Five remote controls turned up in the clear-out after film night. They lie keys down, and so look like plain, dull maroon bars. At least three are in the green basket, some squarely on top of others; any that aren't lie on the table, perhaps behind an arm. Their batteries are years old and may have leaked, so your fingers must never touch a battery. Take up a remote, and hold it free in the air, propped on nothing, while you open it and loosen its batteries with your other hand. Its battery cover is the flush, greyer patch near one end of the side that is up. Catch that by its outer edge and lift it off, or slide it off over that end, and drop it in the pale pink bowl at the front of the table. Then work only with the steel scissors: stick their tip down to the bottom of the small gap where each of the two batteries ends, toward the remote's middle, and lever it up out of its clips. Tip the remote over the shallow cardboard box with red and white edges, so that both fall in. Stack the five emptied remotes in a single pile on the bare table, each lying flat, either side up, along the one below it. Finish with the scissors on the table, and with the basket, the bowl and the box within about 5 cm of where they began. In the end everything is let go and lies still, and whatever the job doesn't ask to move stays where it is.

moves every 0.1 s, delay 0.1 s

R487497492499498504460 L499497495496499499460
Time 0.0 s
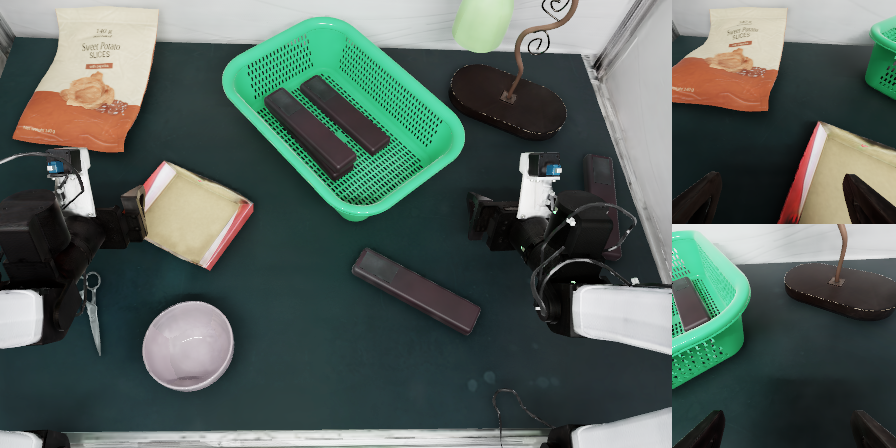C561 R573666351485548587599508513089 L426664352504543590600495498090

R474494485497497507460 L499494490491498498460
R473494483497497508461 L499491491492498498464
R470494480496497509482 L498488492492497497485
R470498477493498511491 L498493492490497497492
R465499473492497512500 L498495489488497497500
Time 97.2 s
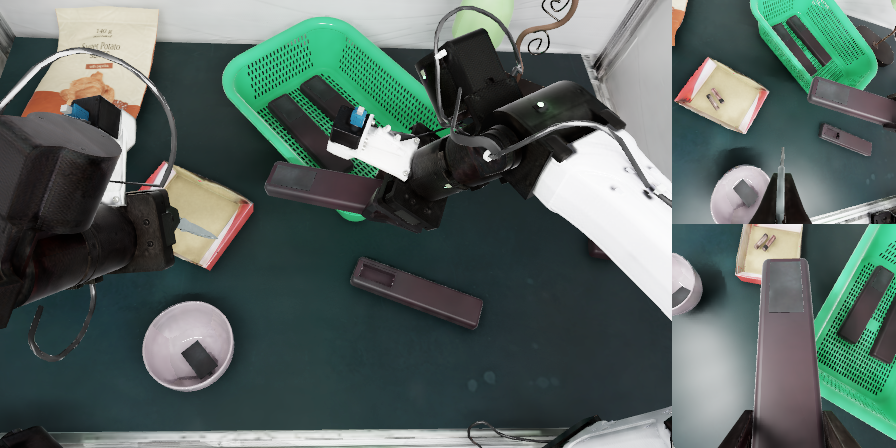C561 R520631327454587518529496595046 L466616312529575560595468494004

R498490462499493495490 L492504485502489497497
R496493463499493494490 L492505484503489497497
R491495457498492492490 L495506478503490496497
R494494465498494495490 L493504485503490497497
R493495469498495495490 L490503488504489496497
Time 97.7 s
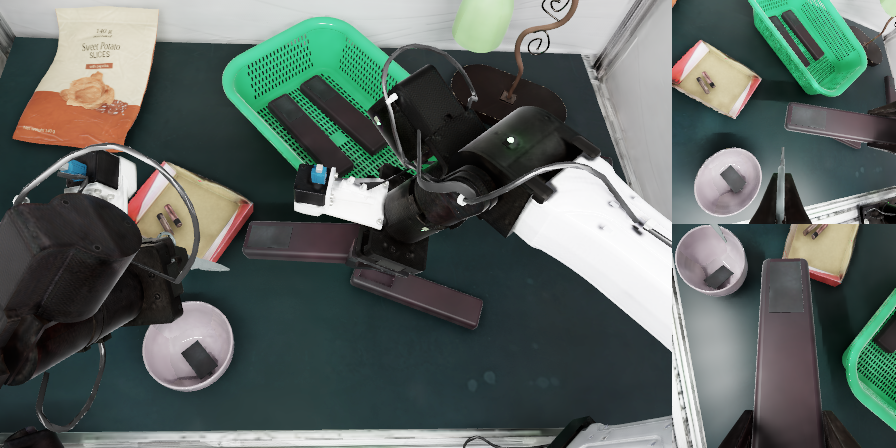C561 R514632312460591508514497599046 L469618302531571563593463497004

R489497473498496494490 L490505488504489496497
R482499469498494493490 L492506483505491495497
R476503467497492492490 L492504483506491491497
R477504472497494493490 L491504484507490489497
R484501481498497495490 L490503490507489489497
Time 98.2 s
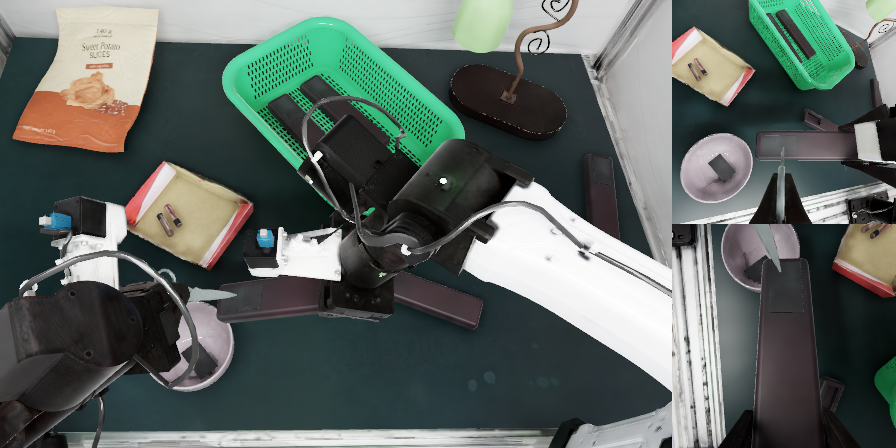C561 R506636299469595499499500600046 L470620294535566566589455497004

R491504488 L492502492506489491497
R496505493500503500490 L492502495505489494497
R497507496501504501490 L493504494504491496496
R498506497501504501490 L490504498503491498496
R498499499501503502490 L490507502503491500497
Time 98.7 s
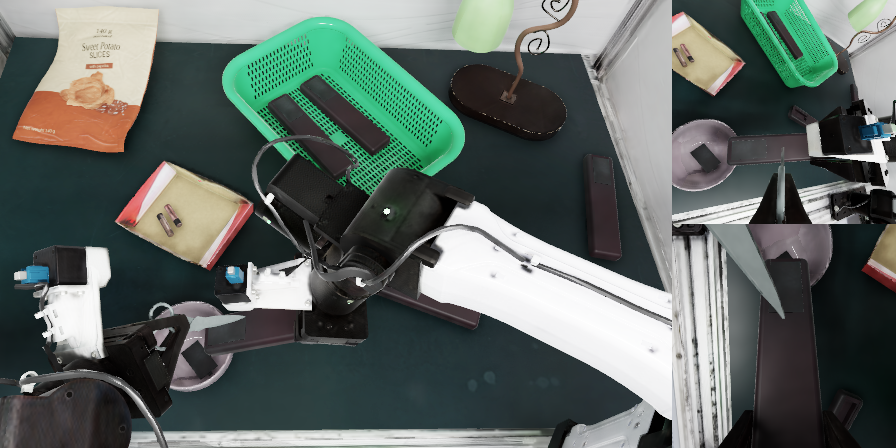C561 R501642294473596496495503600046 L471620287541559569584445497004

R498493501501503502490 L492508504503492501497
R500492501501503502490 L494510503503494502497
R501492500501503502490 L495510502503495502497
R501492500501503502490 L496509502503495502497
R501493500501503501490 L497509503503495502497
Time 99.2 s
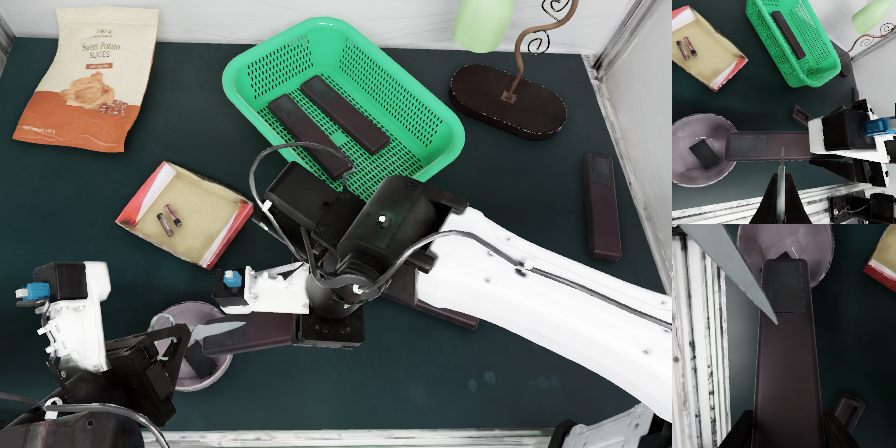C561 R501643294473596497496502600046 L471623286540558571583444500004

R501493499 L498508503503495502497
R501493499 L497505504503496502497
R501493500 L496502504503496501497
R502493500 L495500505504496501497
R501495500 L495500505504496501497
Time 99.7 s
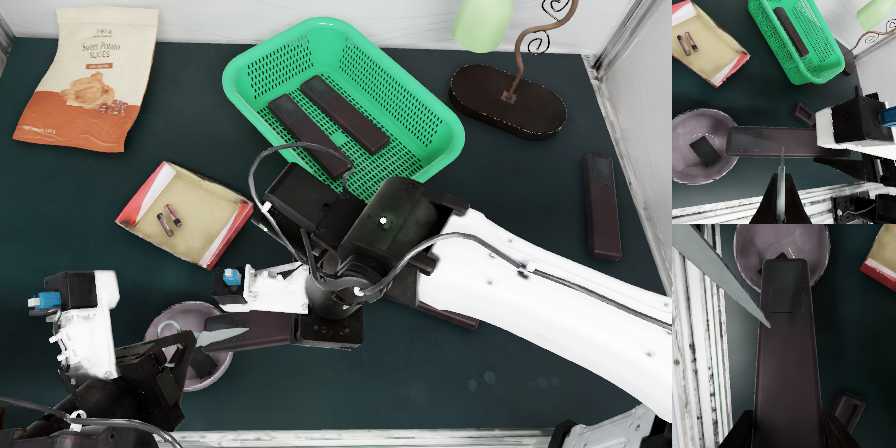C561 R501643294473596498498502600046 L472626285539559571583444501004

R501496500 L495500505504496501497
L495500506503497501497
L495500505503497501497
L497500503
R499498501 L497499502
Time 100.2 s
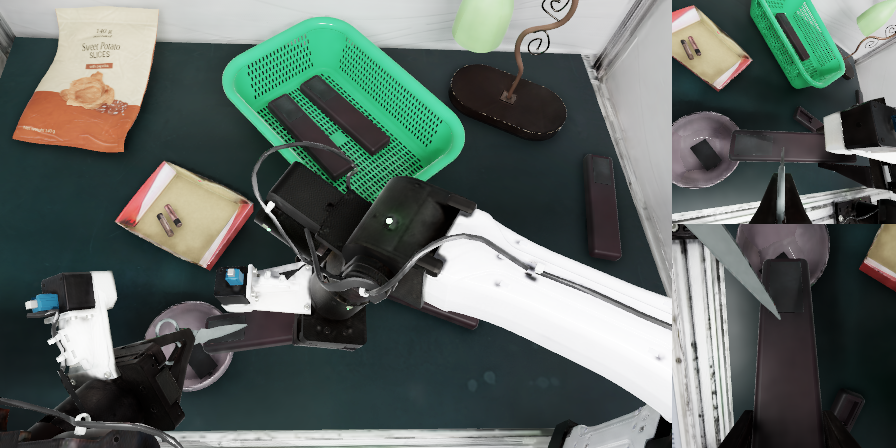C561 R501642294473596498498502600046 L471626286537558573583445501004

R499499501 L498500501
hold
hold
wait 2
L501506499
L502510498499501501497
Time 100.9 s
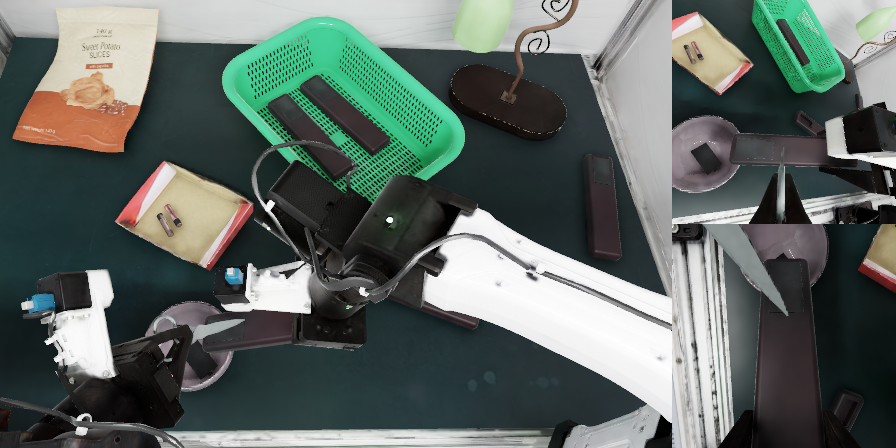C561 R501642294473596498498501600046 L470626287536557574583444502004

L502509498
L505507498
L507505498
L508506498
L508504498
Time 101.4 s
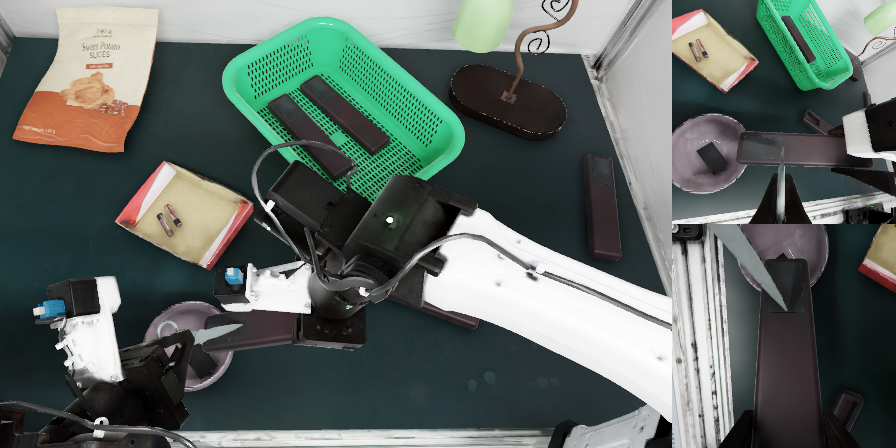C561 R501642294473596498498501600046 L470630286534558574585447502004

L508504498
L509505499
L509505499
L508504498
R497499500 L507503498
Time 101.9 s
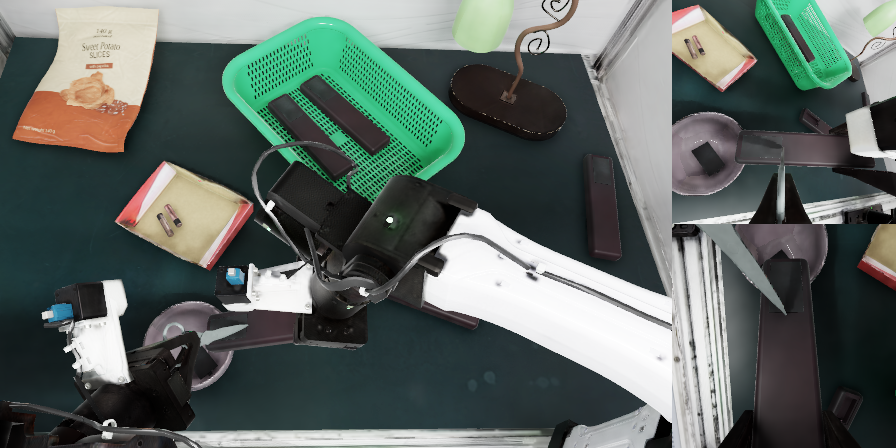C561 R502642294474596499499501600046 L471631287535557575584446502004

R496499499 L506503498
R496499499 L506503498
R497499499 L506503497
R496499500 L505502497
R496499500 L505502498
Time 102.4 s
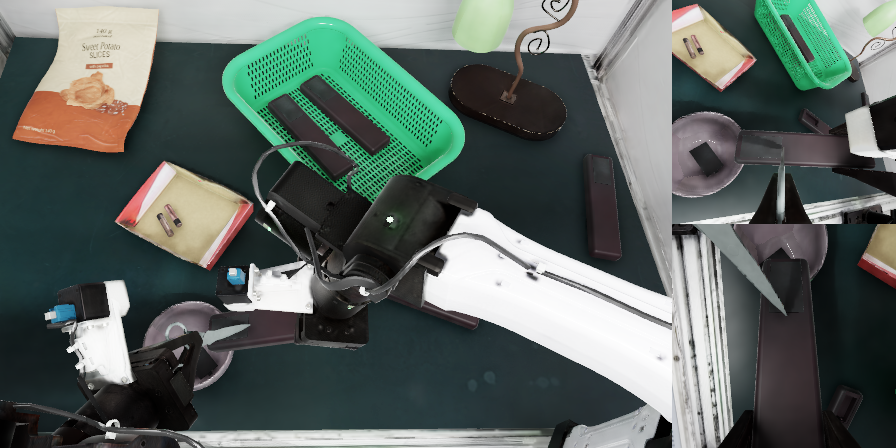C561 R502642294474597499499501600046 L472632287535557575584446502004

R495499500 L504502498
R495499500 L503502498
R495499500 L503501498
R495499500 L502501498
R495499500 L502501498
R495499500 L502500498
R495499500 L502501499
R495499500 L502500499
R495499500 L501500499
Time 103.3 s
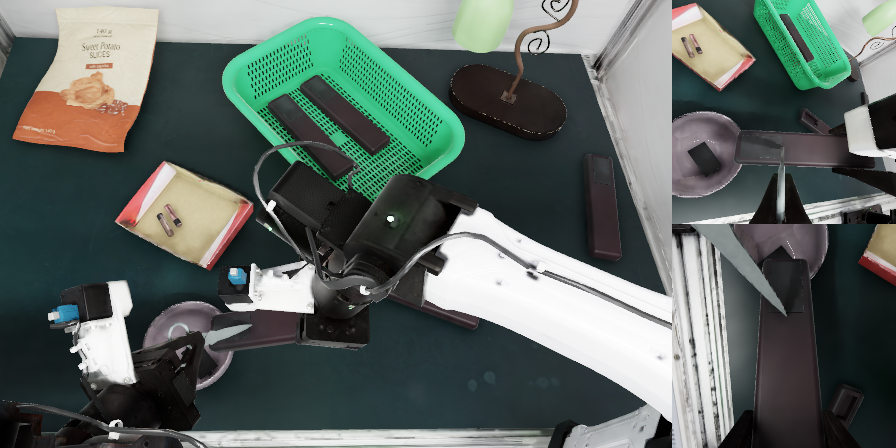C561 R503642294475597499499501600046 L472632287535556575584445502004

R495499500 L501501499
R495499500
R495499500 L495502499
R495499500 L489504499
R496499500 L486497499
R497499500 L484491500
L492483500500500503497
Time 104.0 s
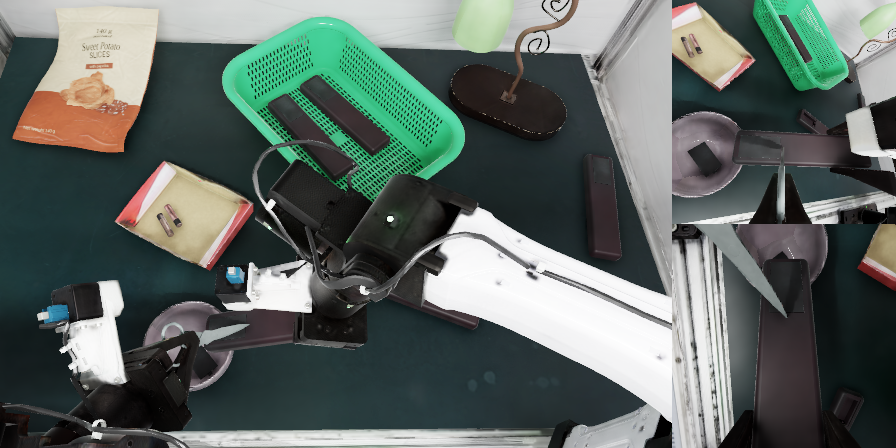C561 R501642294473596498499501600046 L471631287537555575582443502004

L500475499500500503497
R505502501 L502482500
R510503500500501495490 L499493501501499503497
R513504500500501494490 L494501502502498503497
R512504500500501494490 L492501503502498503497
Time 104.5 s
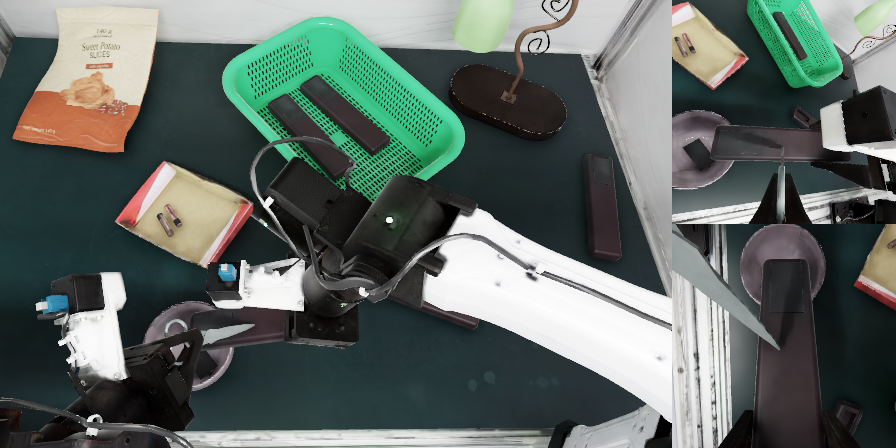C561 R498641294467594498497501600046 L473626286538557573583444501004

R512504500500501494490 L492500503502498503497
R511504501500501495490 L492501503502498503497
R510503501500501495490 L491500504503497503497
R508503501500501496490 L490499505503497503497
R507502500500501497490 L490498505503497503497
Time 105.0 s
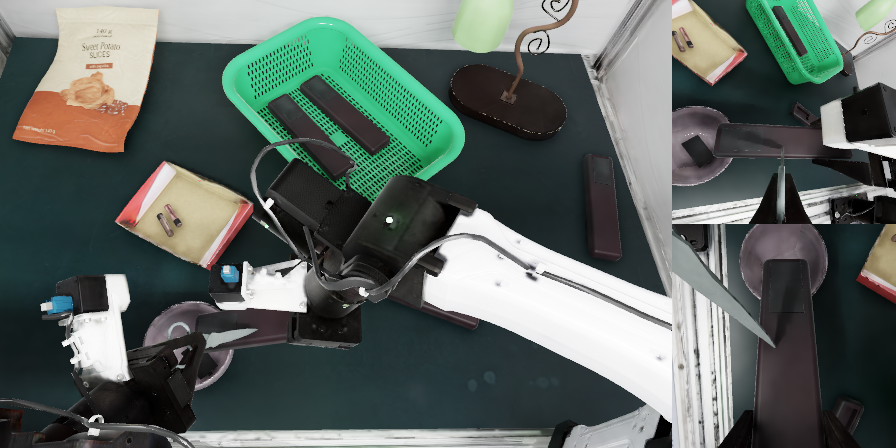C561 R499641294469595498498502600046 L474627285539559571583444501004

R505502500 L491497505503497502497
R504502499 L493496504503497501497
R503502499 L495496504503498500497
R501501499 L497496503502498499497
L499496502
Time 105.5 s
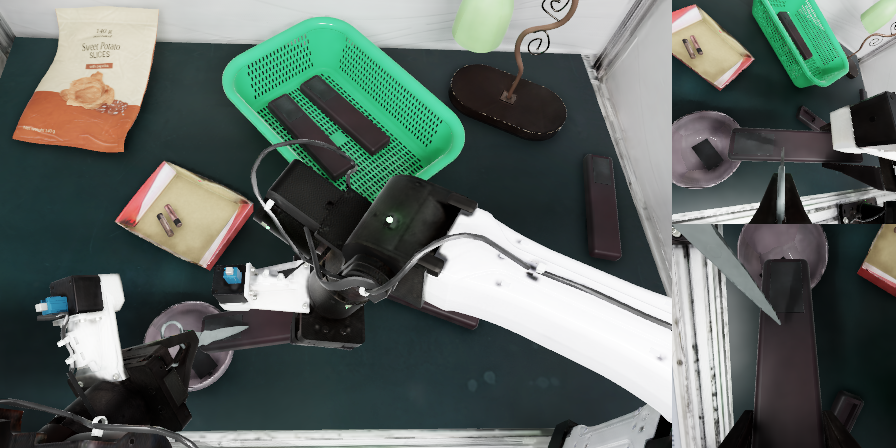C561 R501641294472596498498501600046 L472627286536558573584446502004

L500497501
hold
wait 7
L500500500
L499502500
L500505499
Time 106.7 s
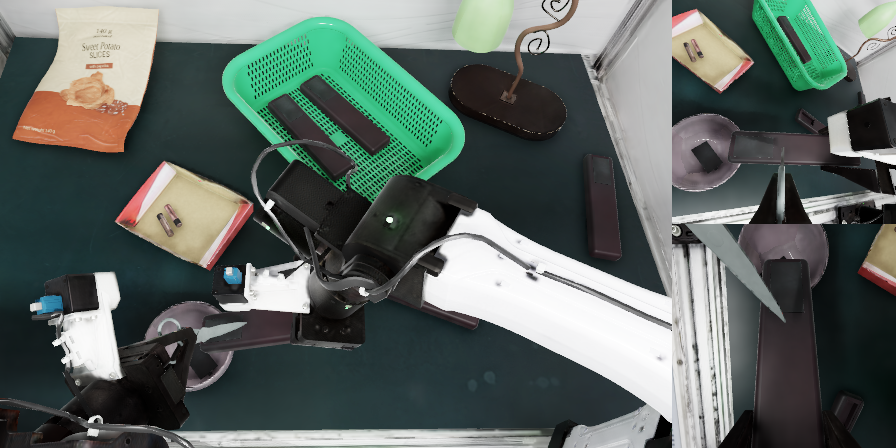C561 R501642294472596498498502600046 L471627286536557574584445502004

L502508499
L504512500
L504512500
L504513500
L505513500
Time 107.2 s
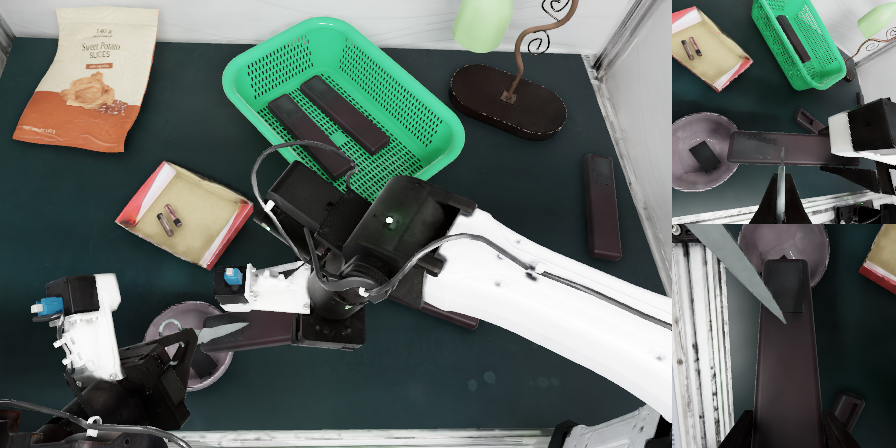C561 R501642294472596498498502600046 L472627286536557574583444502004

L505514500
L504513499
L503510500
L502509500
L502509500
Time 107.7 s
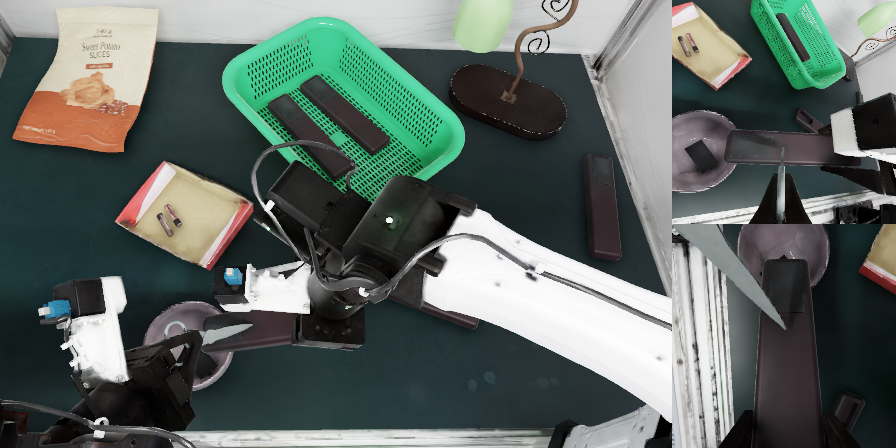C561 R501642294472596498498502600046 L472629286537557574582443502004

L501509500500501503497
L501509499500501503497
L501508500
L501505500
L501504499
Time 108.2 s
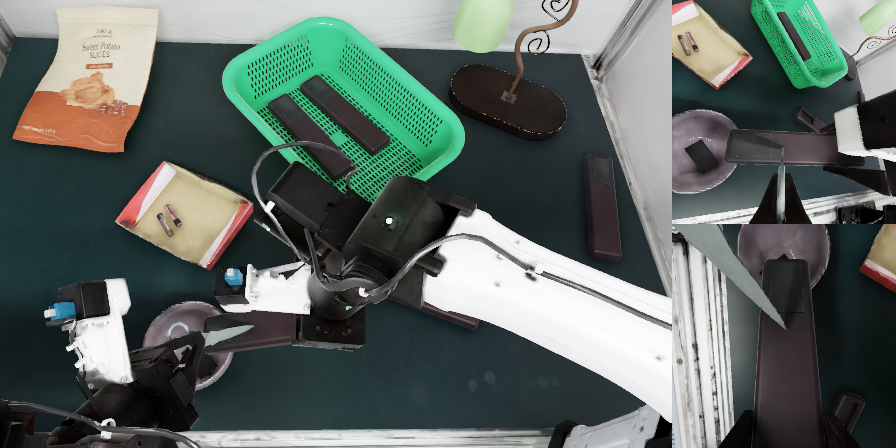C561 R501642294472596498498502600046 L473630286537557574583444502004

R499498501 L500503499
R498498501 L500502499
R498498501 L499502499
R498498501 L499502499
R498498501 L499502500
R498498500 L499502500
R498498501 L499502499
R498498501 L499502499
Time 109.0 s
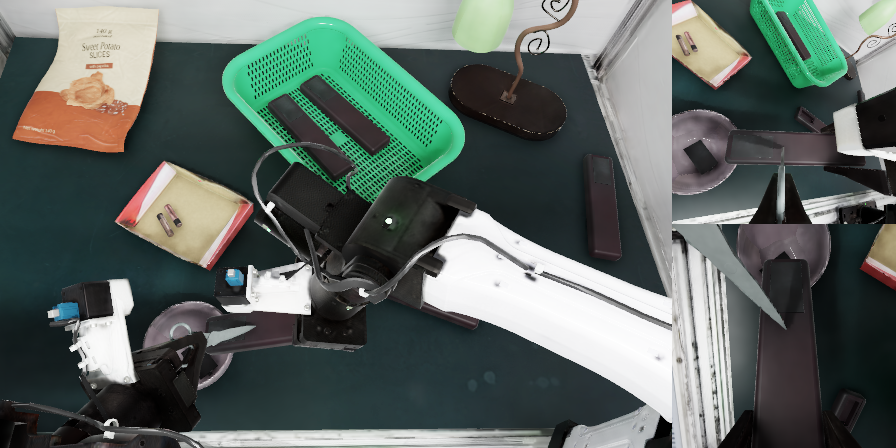C561 R501642294473596498498502600047 L473630286537557574583444501004

R498498500 L499502500
R498498500 L499502500
R498498500 L499502499
R498498501 L499502500
R498498500 L499502500
R498498500 L499502499
R498498500
R498498500
R498498500 L497504499
R498498500 L495506498
R498498500 L493507498
R498498500 L492507498
R497498500 L492506498
R497498501 L492506498
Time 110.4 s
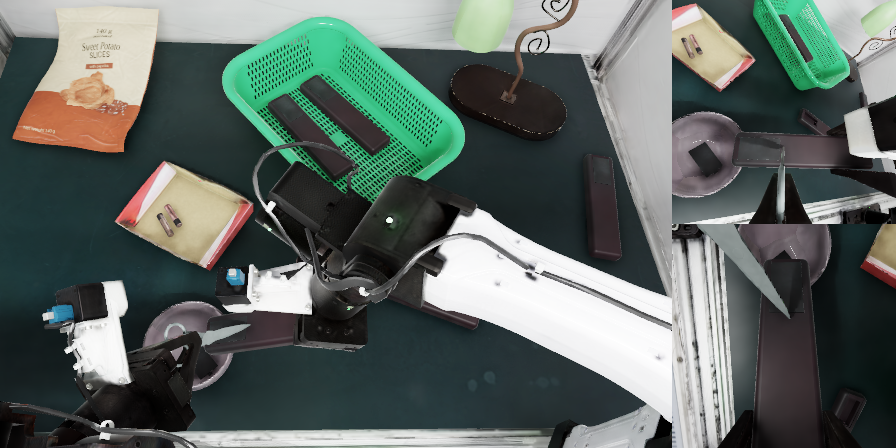C561 R502642294473596497499502600047 L471632287536556575583445501004

R498499501 L493505498
R498499501 L492506498
R498499501 L491506498
R499499501 L490507497
L490508497
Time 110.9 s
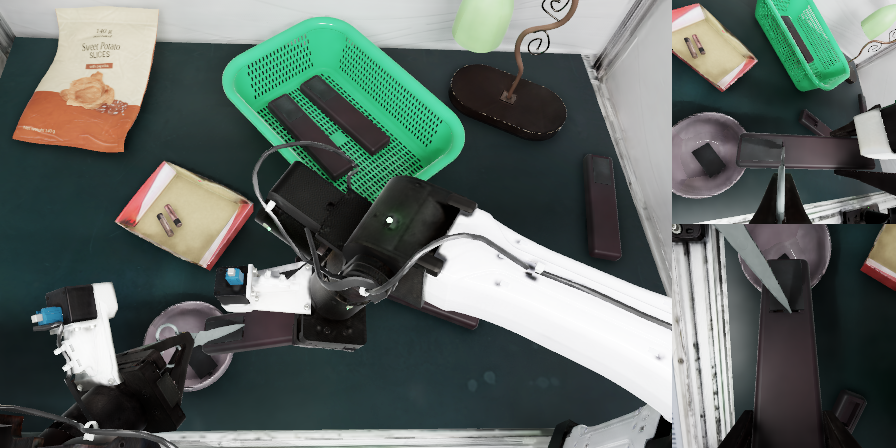C561 R501642294471596497498502600047 L469633287537556575583444501004

R503501501 L490505498
R503501501 L492505499
R504501501 L493505499
R505501501 L494505499500500503497
R505501501 L495505498500501503497
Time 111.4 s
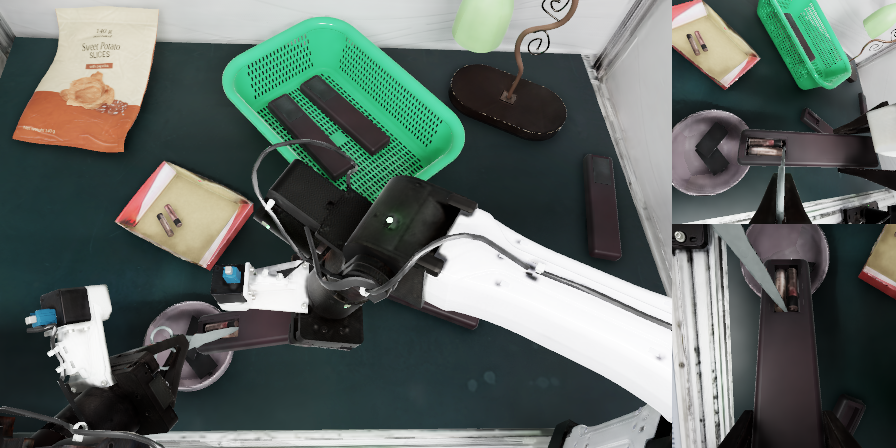C561 R500642294470595497498502600047 L468634286538555574582442502004

R504501501 L494504498499500503497
R504501500 L494504499499500504497
R504501500 L494504499500500504497
R504501501 L494504499500500504497
R504501501 L494504499500500504497
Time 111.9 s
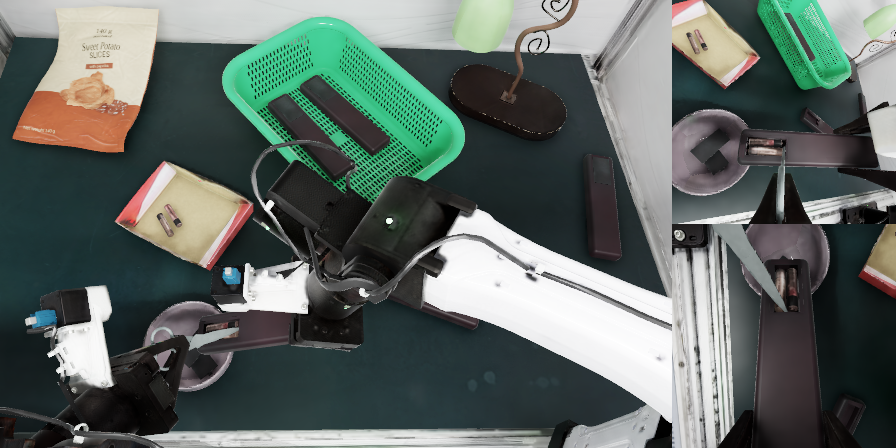C561 R500642294470595497498502600047 L468634286538555574581442502004

R504501501 L494503500500500504497
R503501501 L494503500500500504497
R503501501 L495503500500501504497
R503501501 L498497500500501504497
R502501501 L502490500500501504497
R502500501 L500484500500501504497
R502502501 L498479500500501503497
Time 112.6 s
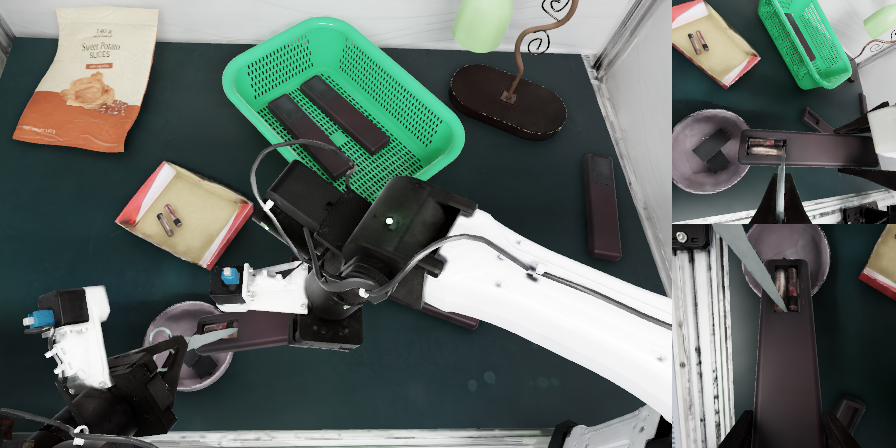C561 R499641293470595497497502600047 L468633286537556574582443502004

R503503501 L495475500
R504505501501500497490 L493471500
R506501503501501495490 L492462504
R507497505500501494490 L492453508501500499497
R503495501498500496490 L497460508502499498497
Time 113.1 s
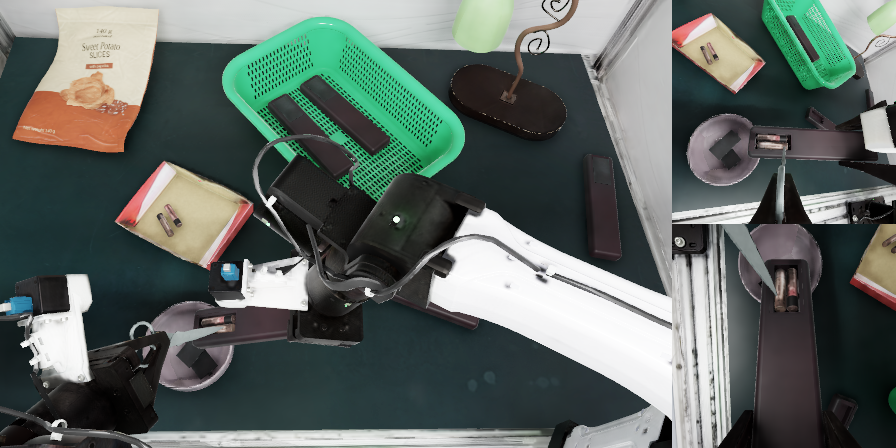C561 R501639295470596501499499600047 L463626286533560572586450502004

R491494501497499502490 L504462512503501495497
R486498501496500503490 L506466516503503495497
R484501503495501505490 L506462521504504495497
R482500504496502507490 L512456521505508493497
R481501505496502508490 L517455521507511491497
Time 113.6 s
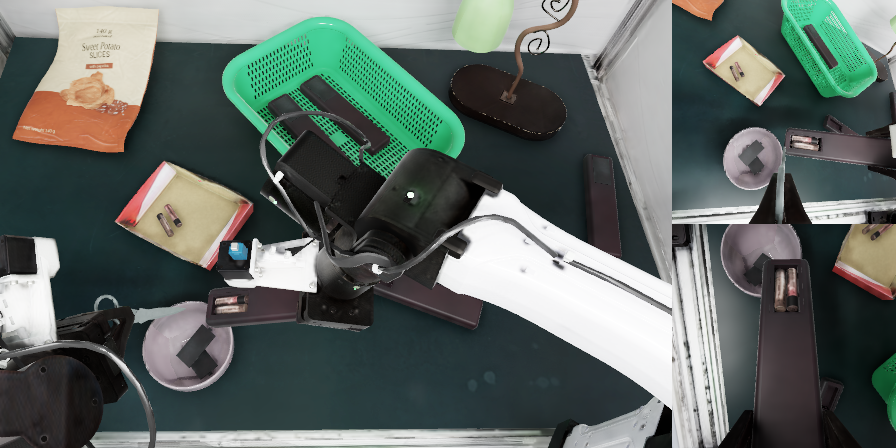C561 R503635299473596504503496600047 L456621290524566571592460506004

R477500506496503509490 L518456523508512491497
R474501509497503510490 L519458526509512491497
R472502510497503511490 L520458529511513492497
R470505513497504512490 L520460534513514493497
R469507515497504512490 L520460537514515494497
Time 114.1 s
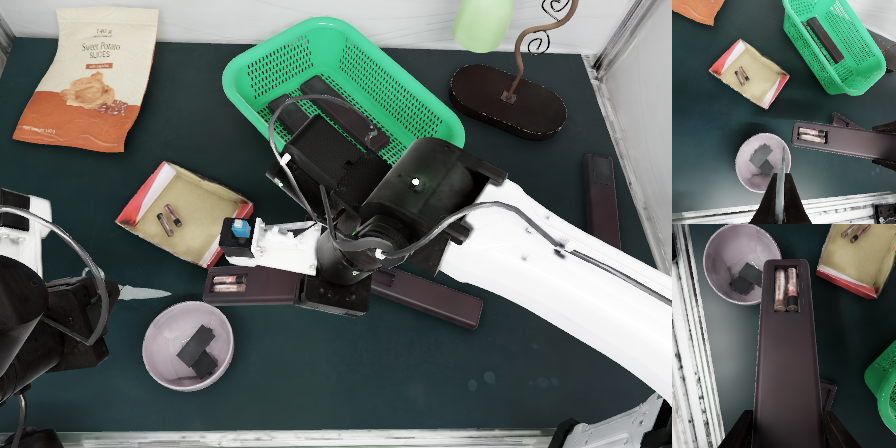C561 R502634303469595508510495599047 L453618295524572565594466503004

R466511519498505514490 L518461544516516495497
R464515521498506515490 L517461550518518497497
R462521524498508517490 L515464557520520499497
R462527526498508517490 L514465561522521501497
R463527523498507517490 L514464559524520501497
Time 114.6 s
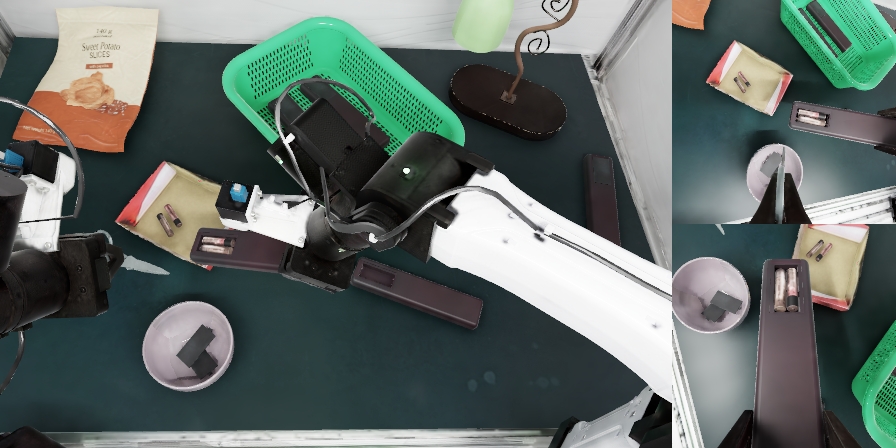C561 R497637313462591515522493597047 L452621306527578557596472493004

R462529524499508518490 L513466560525521503497
R460529525500508520490 L511469562527520504497
R462528523500507520490 L509469560527518504497
R463530522501509521490 L511475560528518506497
R464530520502510522490 L514482559527519508497
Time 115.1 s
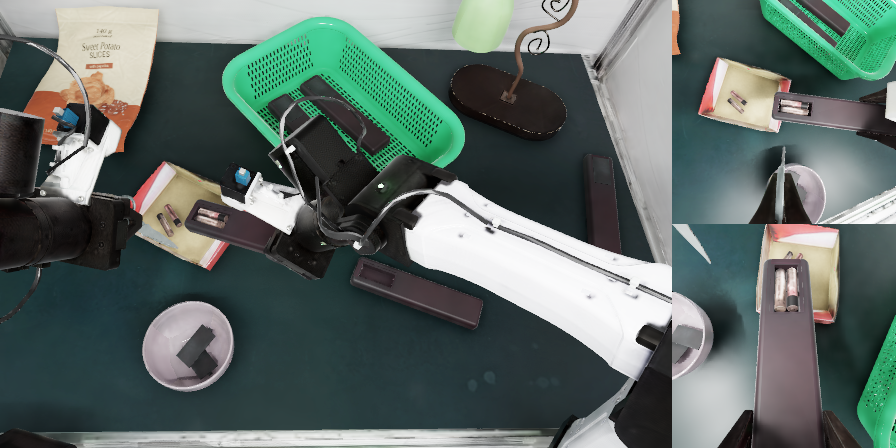C561 R492649323454586524537494593047 L452628319532580550594480472004

R467524516502508520490 L513482553526516506497
R469521514502505517490 L510488547524511504497
R471517511502502515490 L508489541523507502497
R474517509502500513490 L507489539523505500497
R478519505501499511490 L506487539522503499497
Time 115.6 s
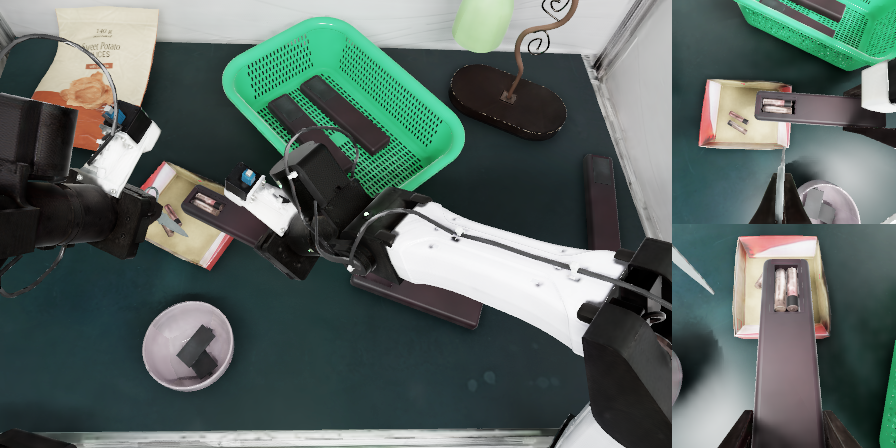C561 R487658328447579532548497588047 L454636326533581549589491455004

R480518503500498509490 L506483539522502498497
R481514501500498509490 L506478538521502498497
R482510500500497508490 L506476536521501497497
R484507498500497508490 L507476533520500497497
R485507496499496507490 L507477531519500497497
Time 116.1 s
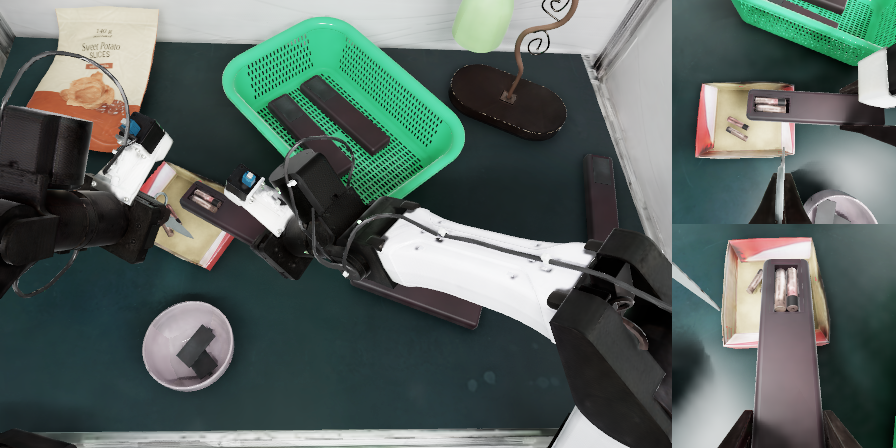C561 R485662330446577534550497586047 L455641328533580550587493452004

R486507495499496506490 L508477530519499497497
R486508495498496506490 L508477530519499496497
R486508495498496506490 L507475530519499496497
R487507494498496506490 L506471531519498496497
R489502495499497505490 L506468532519498496497
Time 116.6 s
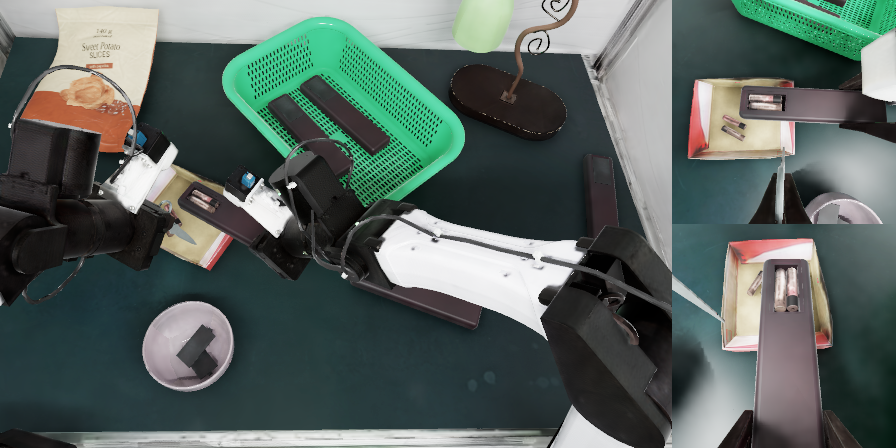C561 R484664331444576533550499587047 L455645327533580549587494451004

R490496498501498504490 L506467531519498496497
R493493501502499503490 L506468530519498496497
R495495500 L506468530519498496497
R497498499 L505469529518498496497
R498499499 L504472526516499497497
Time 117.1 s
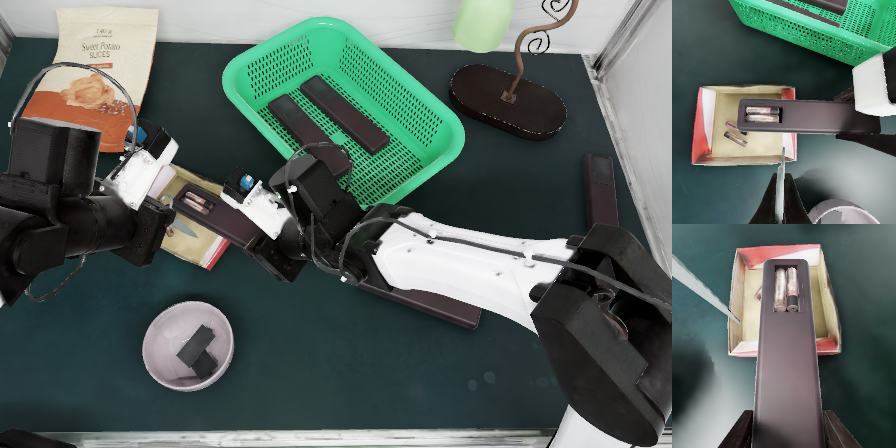C561 R482664330441574532548501587047 L456643329533578552587495451004

L504475522514499497497
L504477518512500497497
L504480515510500497497
L503484511507500498497
L502489507505500499497
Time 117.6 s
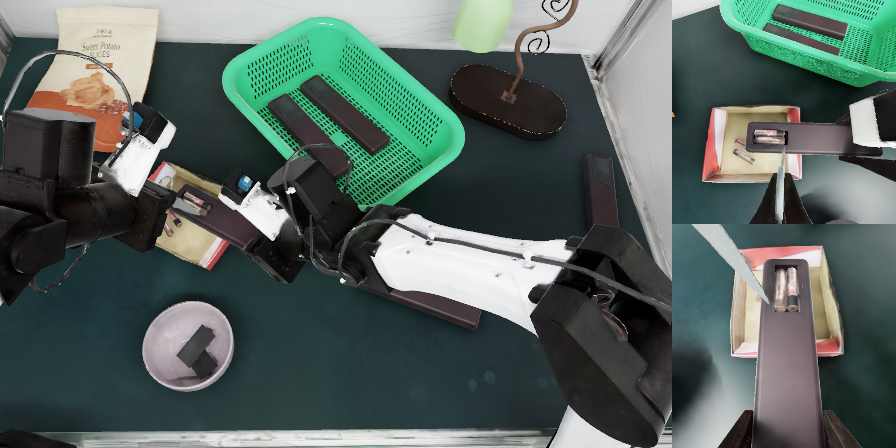C561 R482664330440574532548500588047 L457639333534573559588498452004

L501496503
hold
L500503498
L500503498
L500503498
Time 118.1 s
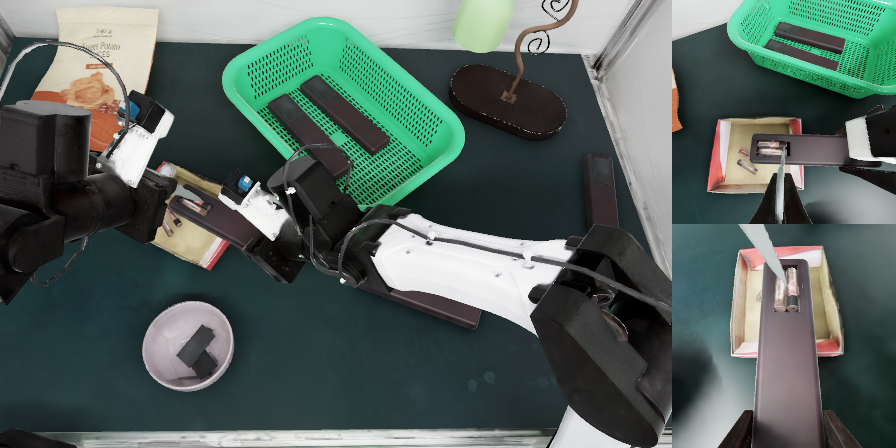C561 R482664330440574532548500588047 L457636336535569563588499452004

L499503498
L499503498
L499503498
L499503498
L499503498
L499503498
L499503498
L500503498
L500502499
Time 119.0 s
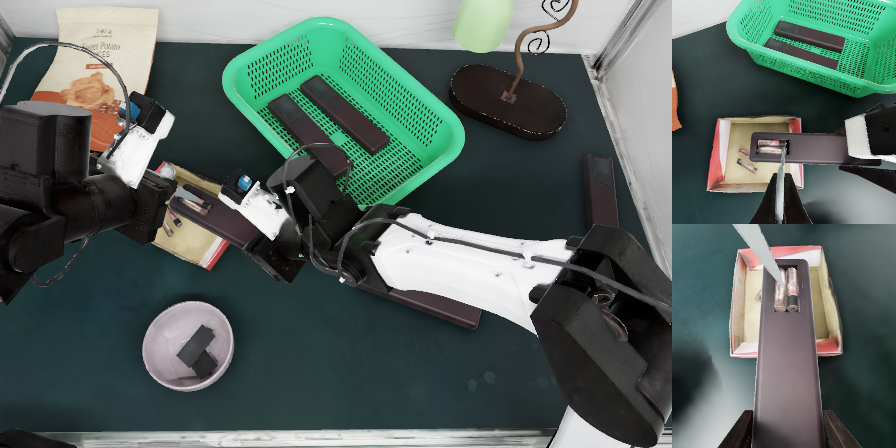C561 R482664330441574533548500588047 L457636336535570563588499452004

L500502499
L499507501499500499497
L499510503498500498497
L500512504498500497497
L501511505499501496497
L502511506500501497497
L502512505500501497497
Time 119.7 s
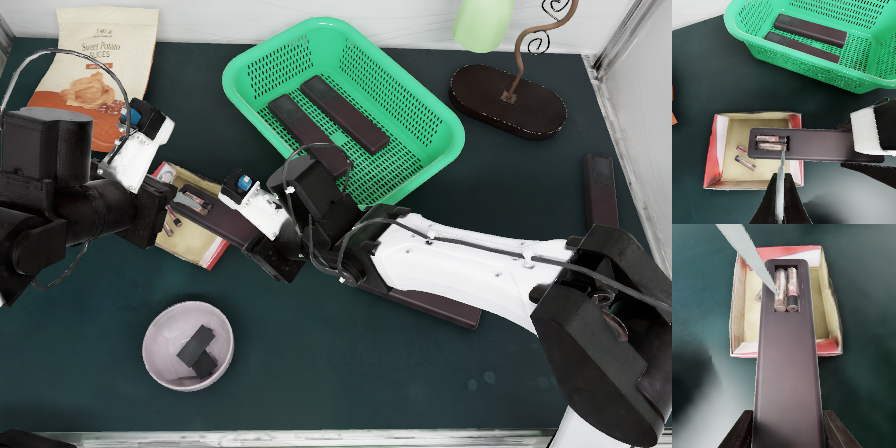C561 R482664330441574533548500588047 L457639335535571561588498452004

L503509505
L503508505
L503507505
L502506505
L502506505
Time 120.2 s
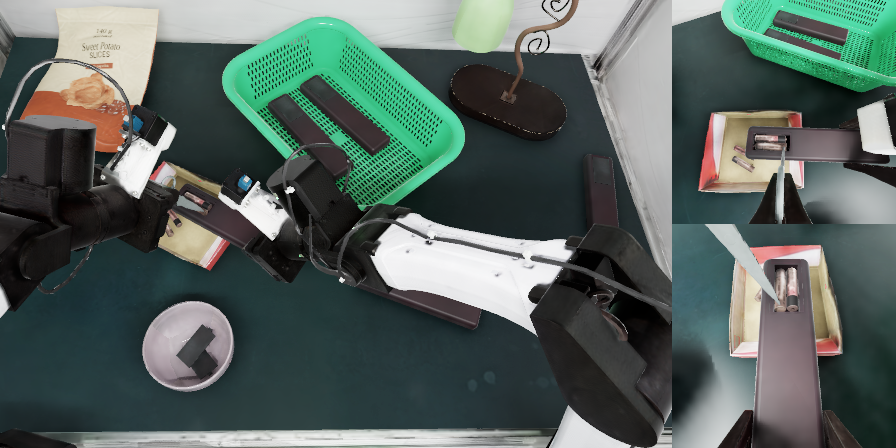C561 R482664330441574533549500587047 L457641335536570562588498452004

L502505504
L502504504
L502505503
L502505503
L501504503
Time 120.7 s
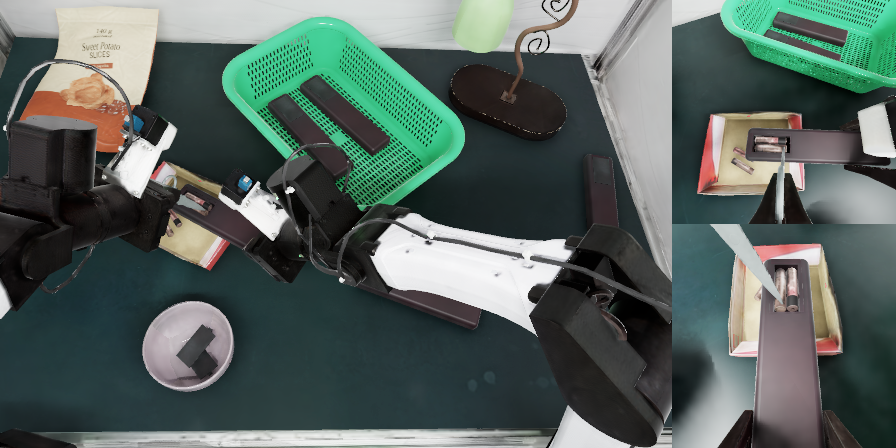C561 R482664330441574533549500587047 L457642336536570562588497452004

L501503501
hold
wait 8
L502501498
L504502497
L505501497
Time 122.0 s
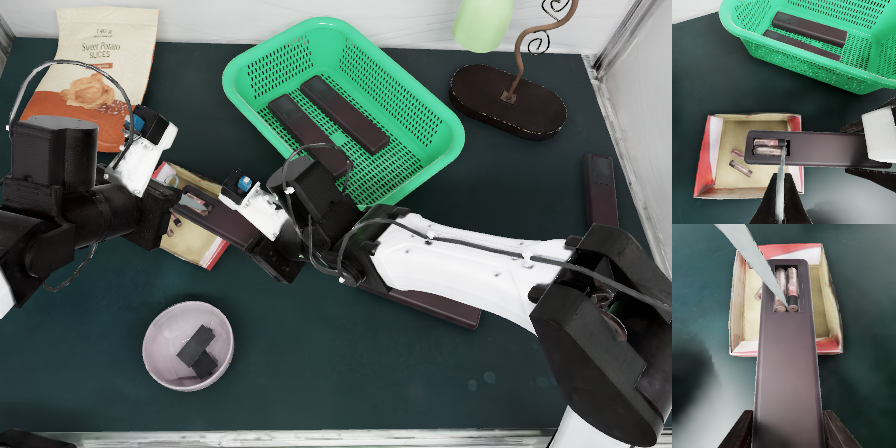C561 R482665330441574532548500587047 L457643337537569562588496452004

R499498501 L506501496
R499497501 L507500496
R498497501 L506499496
R498497501 L505499495
R498497501 L506499495
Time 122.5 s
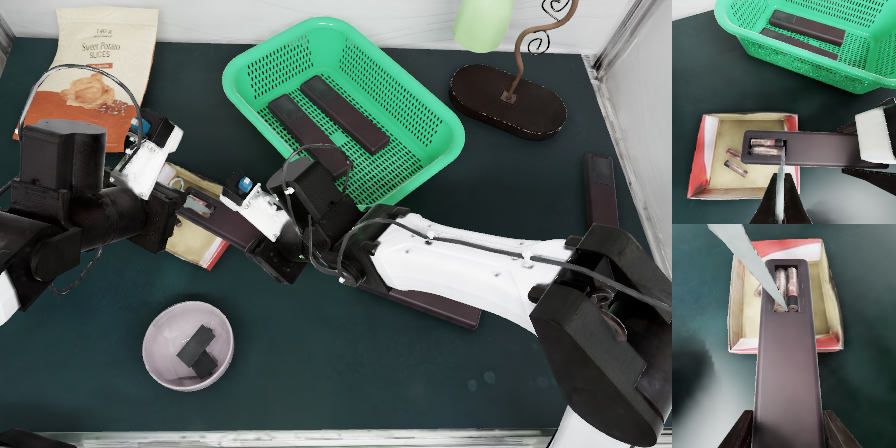C561 R482665330442575532549500587047 L459643336537570561588495452004

R498497501 L506499495
R498497501 L506499495
R499497502 L505500494
R499497502 L504502493
R499498502 L504500494
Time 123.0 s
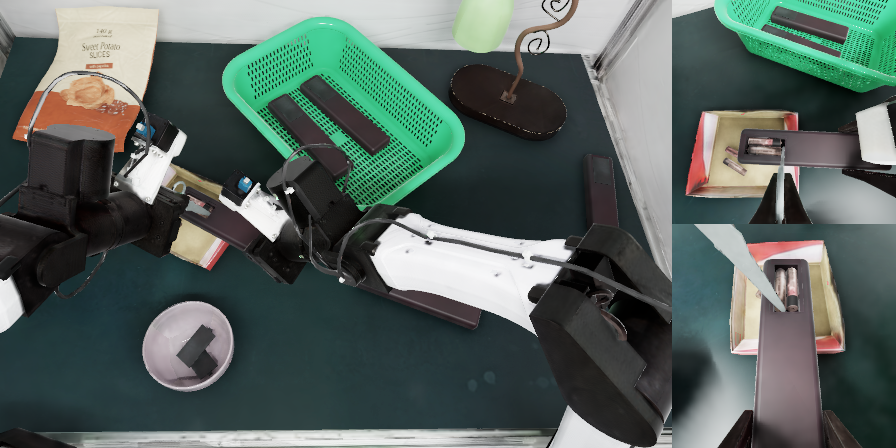C561 R482665330441575532548501588047 L459645335535570562588497453004

R499498502 L504499494
R499498502 L504499495
R499498502 L504499495
R500498502 L504499495
R499498501 L504499495
R500498501 L504500495
L504500495
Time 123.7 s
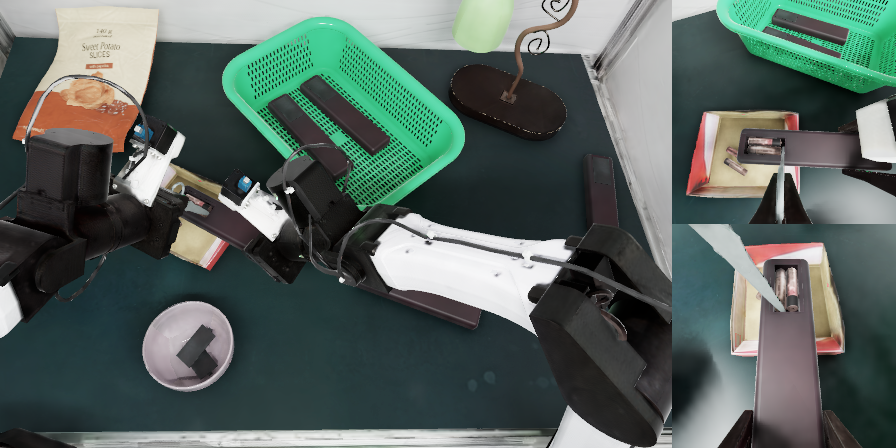C561 R482665330441574532548501588047 L459644335535569563588497453004

L504501495
L504501496
L504501496
L504501496
L504501496
L504501496
L503501497
L499503499498501498497
L496505501497501497497
L495506502497501497497
L494506503498502498497
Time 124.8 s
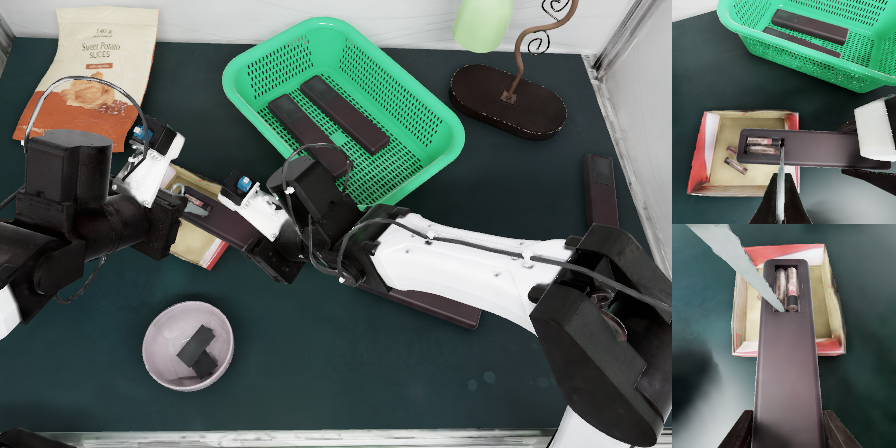C561 R482664330441574532548501588047 L459644335536569563588497453004

L497506502500501502497
L499506501501501505497
L502506499504501509497
L503506498507500513497
L505506496510500517497
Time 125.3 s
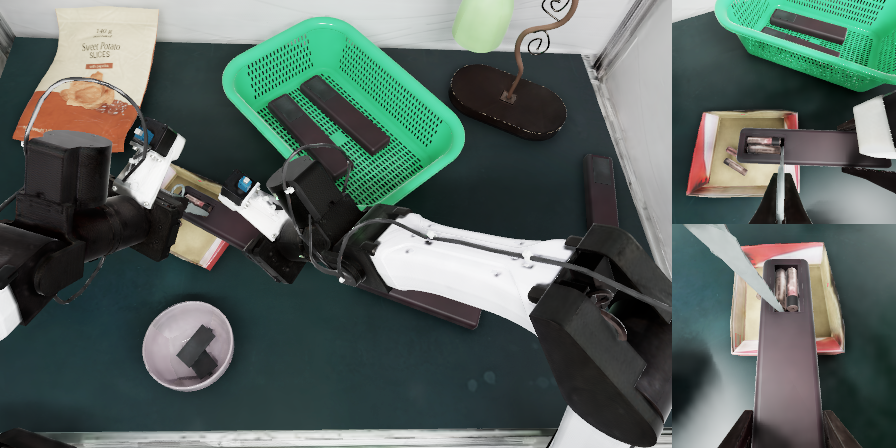C561 R482665330441575532548501588047 L459645334535569563588500452004

R498498501 L505506495513499520497
R498497501 L503506496512499519497
R497497502 L500505498511499516497
R497496502 L498504501509499513497
R497496502 L496504502508499512497
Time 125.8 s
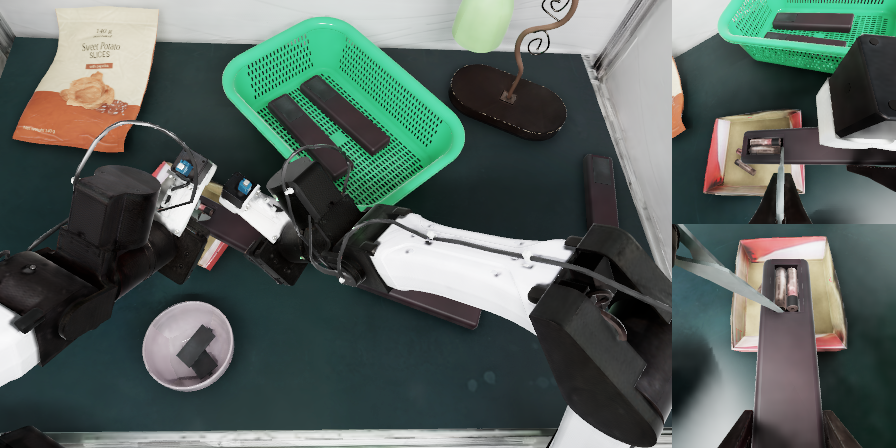C561 R482665329442575531547500588047 L463646331524566572585521452004

R497496502 L495504503507499511497
R497496502 L494504503506499510497
R497496502 L494503503506498509497
R498497502 L493504503506498509497
R498497502 L493504503505498509497
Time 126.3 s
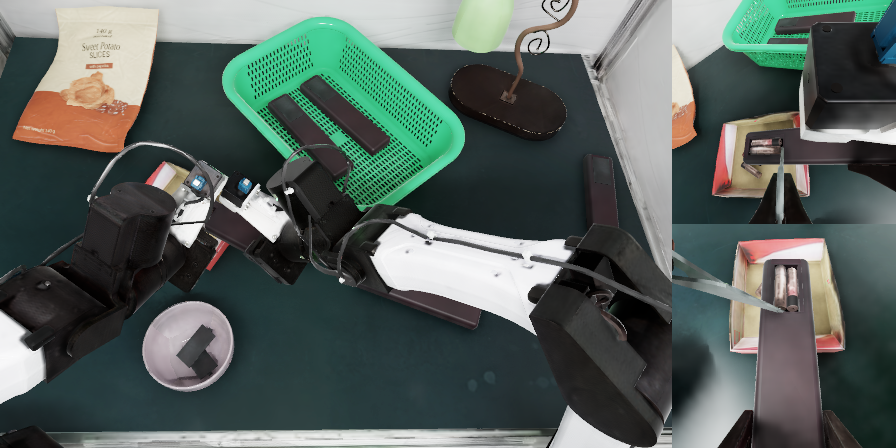C561 R482665330442575532548500588047 L464646330520561576583531453004

R498498501 L493505503505498509497
R498498500 L493505503504498508497
L493506502504498508497
L493506502503498508497
L493506502503498508497
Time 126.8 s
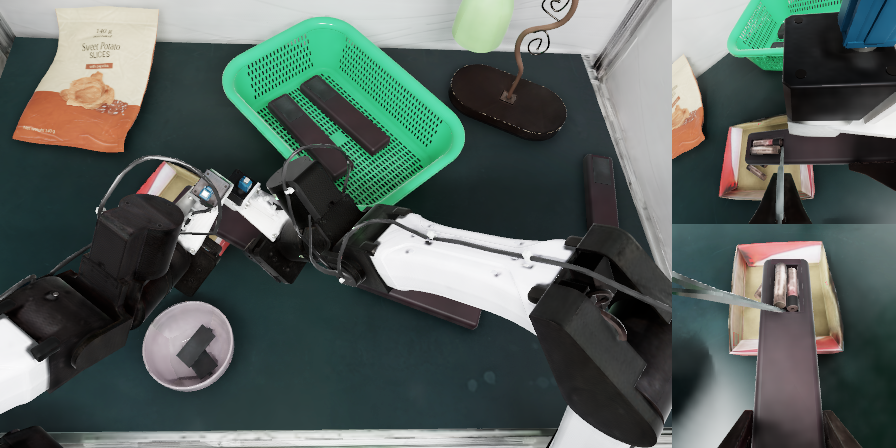C561 R482665330442575532549500587047 L464646330518558579581538454004

L493506503502498507497
L492505503502498505497
L491502506496497499497
L490498508491496494497
L490495509486496489497
